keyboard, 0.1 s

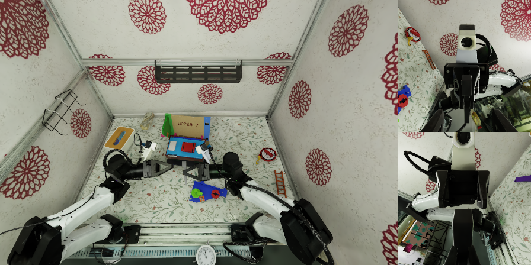R -52 618 306, -100 1 -4, -1 89 46, 7. L -123 605 326, 99 -5 12, 1 -89 -46, 48. Camera 879, 0 77 64, 100 0 0

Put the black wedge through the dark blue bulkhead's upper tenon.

R> x7 L> d4 r2 w3
